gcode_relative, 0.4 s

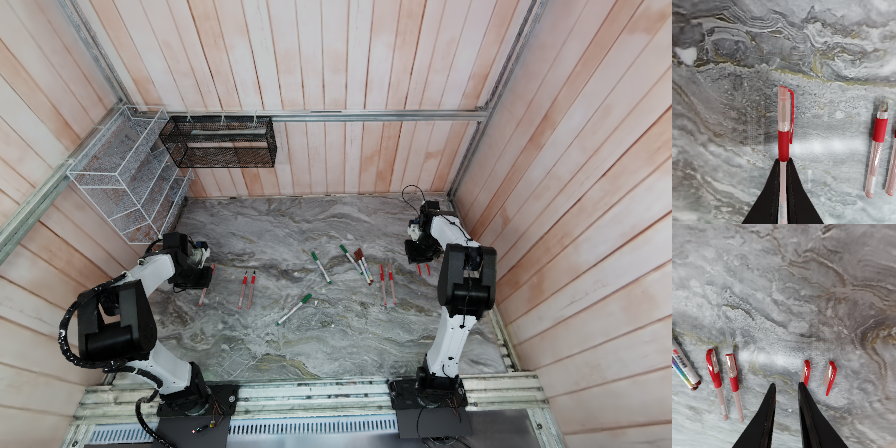R 387 -338 51, 9 8 -99, 4 -100 -8, 24. L 329 361 39, 25 -4 -97, -6 -100 3, 8. Camera -122 -56 889, 63 -2 -78, -3 -100 0

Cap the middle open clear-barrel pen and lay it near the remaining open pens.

T1 G91 G1 X-0.5 Y0.7 Z0.1 A0.1 B0.3 C0.3 S23.5
T2 G91 G1 X0.3 Y-0.4 Z-3.1 A0.1 B-0.1 C-0.2 S0.0
